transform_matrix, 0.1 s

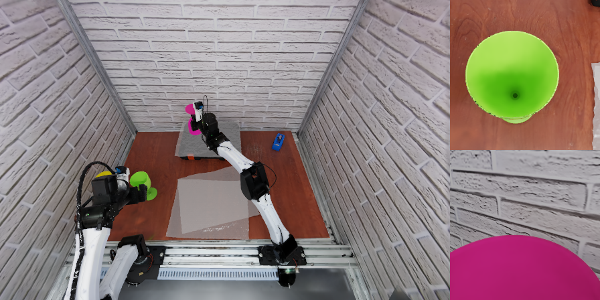R 598 111 301, 83 56 1, 56 -83 -5, 13. L 212 332 206, 70 7 -71, 12 -99 3, 94. Camera -123 -50 891, 63 -1 -78, 0 -100 1
right matrix: 0.014 0.563 0.826 0.598 -0.046 -0.825 0.563 0.111 0.999 -0.046 0.015 0.301; gripper: 0.013
left matrix: 0.707 0.122 0.696 0.212 0.106 -0.992 0.067 0.332 0.699 0.026 -0.714 0.206; gripper: 0.094

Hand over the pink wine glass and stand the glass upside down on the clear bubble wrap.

right matrix: 0.053 0.573 0.818 0.602 0.028 -0.820 0.572 0.116 0.998 -0.008 -0.059 0.267; gripper: 0.000
left matrix: 0.667 0.154 0.729 0.217 0.108 -0.988 0.111 0.340 0.737 0.004 -0.675 0.214
